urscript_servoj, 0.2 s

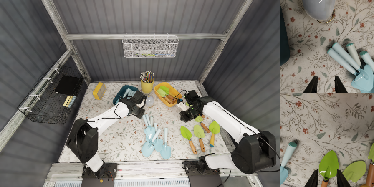R joints 11 84 65 -62 -1 -9, 273 -243 118, 13 7 -99, 36 -93 -2, 34. L joints -37 99 76 -44 0 -3, 326 62 117, 32 -23 -92, -56 -83 2, 31. Camera -49 60 799, 63 -1 -78, -2 -100 -1
servoj([0.1913, 1.4744, 1.1317, -1.0822, -0.0233, -0.1517]) # right
rq_move(160) # right
servoj([-0.6427, 1.7239, 1.3236, -0.7606, -0.0061, -0.0578]) # left
rq_move(169) # left

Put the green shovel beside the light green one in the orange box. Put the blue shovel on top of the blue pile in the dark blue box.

servoj([0.1949, 1.3073, 1.0126, -1.0991, -0.0046, -0.0718]) # right
rq_move(161) # right
servoj([-0.7546, 1.6508, 1.2456, -0.7338, -0.0756, -0.1607]) # left
rq_move(167) # left
